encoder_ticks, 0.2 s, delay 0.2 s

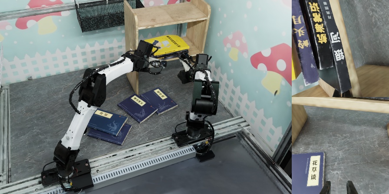R joints -30 53 31 -17 -32 -23, 287 -368 161, 83 12 -54, 14 -99 -1, 20. L joints -59 133 126 -26 -23 76, 394 -205 221, 74 -43 -52, -44 26 -86, 0. Camera -726 236 1018, 70 -28 -66, -36 -93 1
1704,2654,2401,1853,1689,1790,20,1382,3561,3481,1748,1791,2908,0

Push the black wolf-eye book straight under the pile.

1704,2654,2401,1853,1689,1790,20,1384,3631,3572,1717,1802,2911,0
